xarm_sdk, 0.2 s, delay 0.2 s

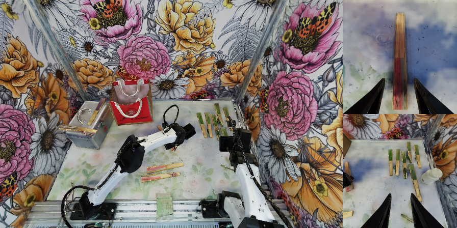R 293 -340 173, 78 0 -63, 0 -100 0, 39. L 366 -54 26, 43 25 -87, 50 -86 0, 59. Camera -134 -59 878, 65 -1 -76, -1 -100 0
right.set_servo_cartesian([293.3, -340.2, 173.2, 179.8, -51.0, -0.1])
right.set_gripper_position(354)
left.set_servo_cartesian([365.7, -53.6, 25.7, 179.7, -29.6, 30.4])
left.set_gripper_position(539)

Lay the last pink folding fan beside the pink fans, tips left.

right.set_gripper_position(356)
left.set_servo_cartesian([368.8, -53.1, 10.5, 180.8, -29.4, 29.4])
left.set_gripper_position(445)
